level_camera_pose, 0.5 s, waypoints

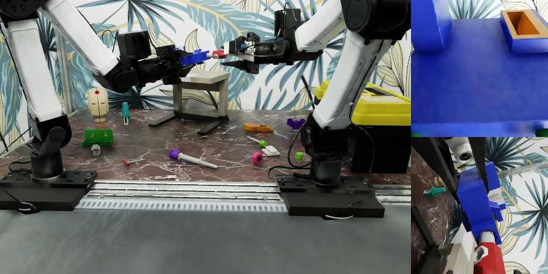R 57 85 949, -88 10 46, 2 -97 26, 41. L -44 95 955, 66 -12 74, -19 -98 1, 26. Camera 354, 0 32 95, 100 0 0
R514521487412510546502403526041 L489524489566488574481402501026

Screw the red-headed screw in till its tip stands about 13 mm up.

R513520489412509546503403525042 L489524489566488575481402501000
